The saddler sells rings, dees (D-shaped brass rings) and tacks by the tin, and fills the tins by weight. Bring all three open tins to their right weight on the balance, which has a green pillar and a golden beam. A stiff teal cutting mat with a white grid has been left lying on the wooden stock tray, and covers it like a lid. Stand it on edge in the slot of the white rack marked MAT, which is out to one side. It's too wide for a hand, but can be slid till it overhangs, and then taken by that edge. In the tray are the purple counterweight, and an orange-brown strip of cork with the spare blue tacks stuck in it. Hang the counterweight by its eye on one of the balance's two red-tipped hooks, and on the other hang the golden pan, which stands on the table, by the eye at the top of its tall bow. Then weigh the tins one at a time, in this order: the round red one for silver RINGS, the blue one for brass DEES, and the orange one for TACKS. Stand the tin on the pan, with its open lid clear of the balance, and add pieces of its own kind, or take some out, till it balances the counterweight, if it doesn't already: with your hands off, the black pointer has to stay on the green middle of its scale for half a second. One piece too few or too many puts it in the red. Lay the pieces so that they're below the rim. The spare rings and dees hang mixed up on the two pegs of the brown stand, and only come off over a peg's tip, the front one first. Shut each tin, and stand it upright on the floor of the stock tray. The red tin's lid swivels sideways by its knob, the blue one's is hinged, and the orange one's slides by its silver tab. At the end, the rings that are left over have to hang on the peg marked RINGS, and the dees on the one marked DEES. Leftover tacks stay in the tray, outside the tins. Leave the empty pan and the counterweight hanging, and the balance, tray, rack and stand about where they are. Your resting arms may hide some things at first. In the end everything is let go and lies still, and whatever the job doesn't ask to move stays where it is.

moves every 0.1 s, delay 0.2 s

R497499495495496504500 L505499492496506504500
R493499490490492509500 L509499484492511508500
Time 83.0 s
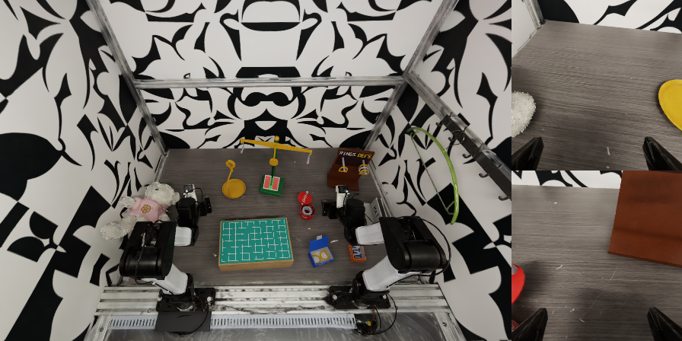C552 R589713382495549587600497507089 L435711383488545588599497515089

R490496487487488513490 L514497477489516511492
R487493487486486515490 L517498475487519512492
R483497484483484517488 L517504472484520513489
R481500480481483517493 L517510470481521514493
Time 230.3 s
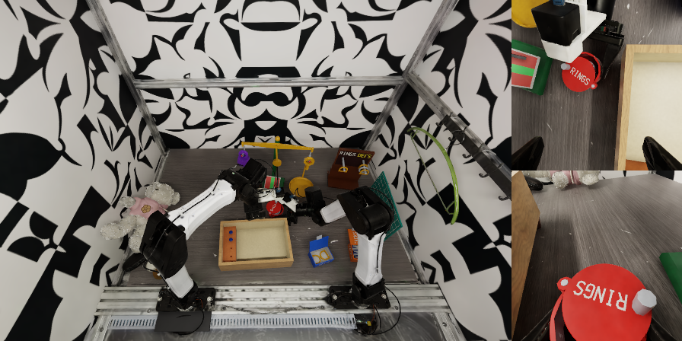C552 R523719371409539516519502598066 L507688360535592518518513402088

R507511510502507496523 L477486517500464499500
R506508508501506497516 L477486516503472500500
R505510503499504496500 L479486515505480501500
R504511500497503497500 L479486515506487502500
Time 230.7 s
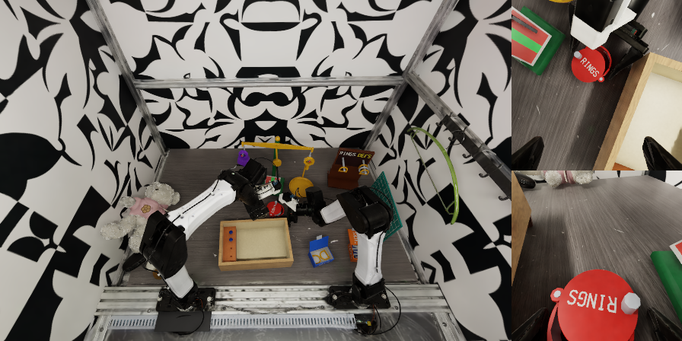C552 R524720374410538522523498597087 L506688361532592521544505410088

R503509498497502497500 L479485515507490503500
R502507498497501498500 L479485515508492503500
R501504498 L479485515508493503500
R500502498 L483486512507494503500
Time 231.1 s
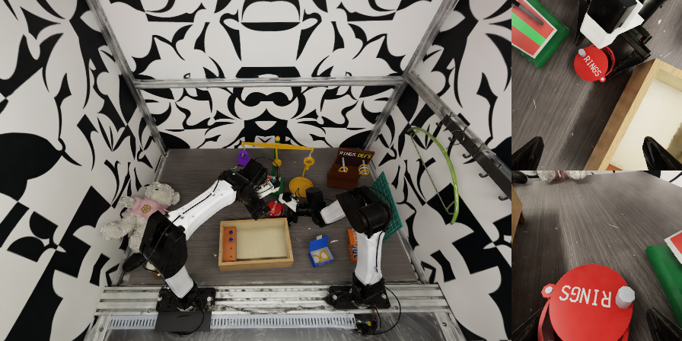C552 R525722374412541524525498597087 L505688361531592522549504413088

R500501498 L486490510506495503500
L491495507503497502500
L495499504
L498499502
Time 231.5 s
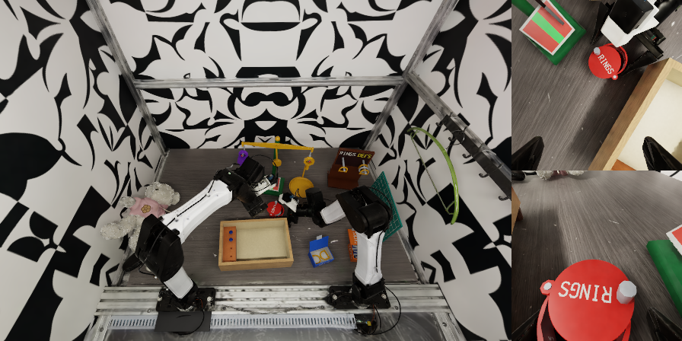C552 R525723374412542524526499597087 L502685364528592529553510416088

hold
R499498500
R499498500
R499498500
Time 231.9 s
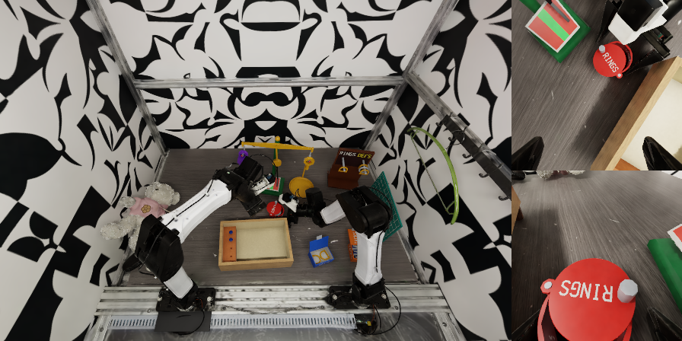C552 R525723374412542523526500597087 L501685364528592529554511416088

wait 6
R505494499
R511489497
R521484495
R528478493
R531477491
R531479489
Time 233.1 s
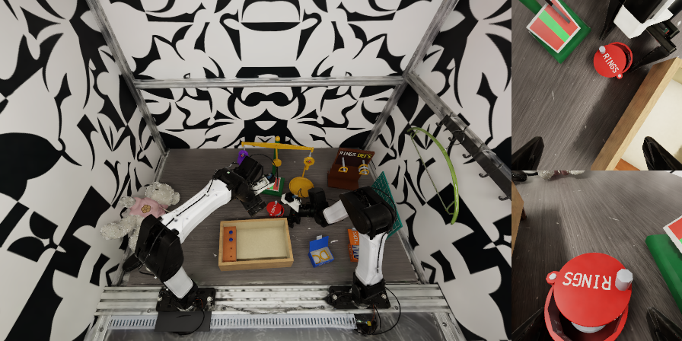C552 R530720373412542524527501596087 L501685364528592529553511416088

R530481480497502497500
R530481473492505495500
R520486476493504495500
R517483479491509493484 L511507504497495501500
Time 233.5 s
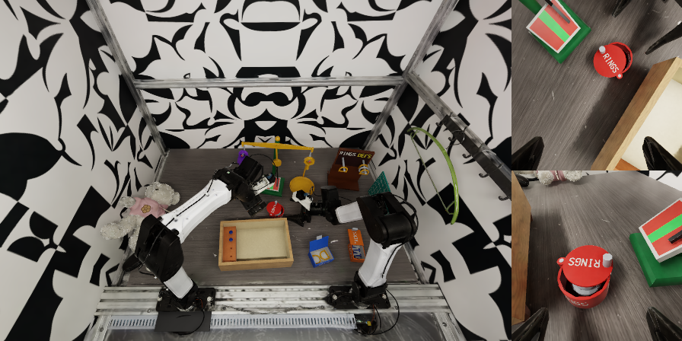C552 R540713370414543526530502595087 L501685364528592529553511416088

R517482479488513490484 L521514508494491502500
R515487483489512491491 L518516509494491502500
R512485484489515491486 L520527508491487504500
R511491481486517490486 L521530508489484504500
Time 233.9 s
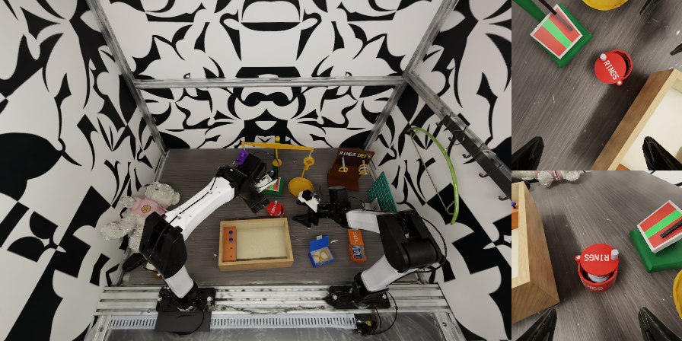C552 R544702365418548531537503593072 L506685367528592529556509418088

R508493482487516491493 L520525510491485504500
R507491477489517490486 L522529508490483504500
R508495473488519489486 L522532507489481505500
R508498474489518490492 L520528507491483505500
